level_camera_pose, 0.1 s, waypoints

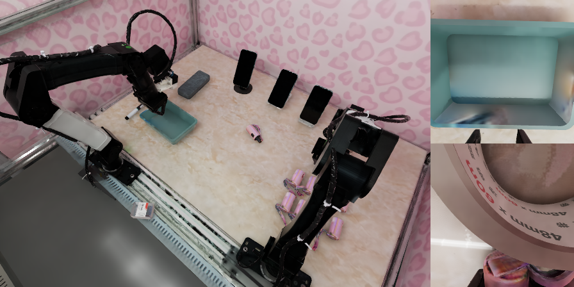R 374 714 423, 3 100 6, 84 1 -54, 31. L -202 619 588, 12 98 14, 76 0 -65, 28. Camera 733, 0 81 58, 100 0 0
R594679356503600506584501446031 L449655397512598514576500435028

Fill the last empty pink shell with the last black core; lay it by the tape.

R594674356503600507585501447039 L449655397513598514576499435029
